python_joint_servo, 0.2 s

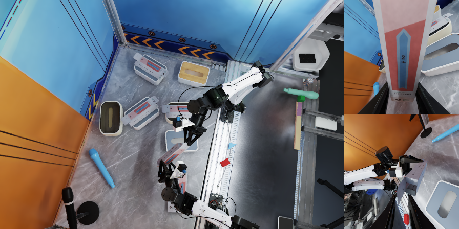R joints 41 72 69 -29 -34 29, 215 6 296, 17 88 -45, 60 -45 -66, 26. L joints -13 71 32 16 45 59, 300 111 176, 46 -84 -29, -74 -19 -64, 48. Camera 250 190 1299, 6 -28 -96, -98 -20 0
right.servo_j([0.724, 1.263, 1.202, -0.511, -0.589, 0.505])
right.gripper.move(0.026)
left.servo_j([-0.233, 1.247, 0.555, 0.277, 0.787, 1.035])
left.gripper.move(0.048)

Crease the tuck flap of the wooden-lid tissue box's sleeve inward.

right.servo_j([0.722, 1.250, 1.203, -0.490, -0.598, 0.499])
right.gripper.move(0.024)
left.gripper.move(0.036)
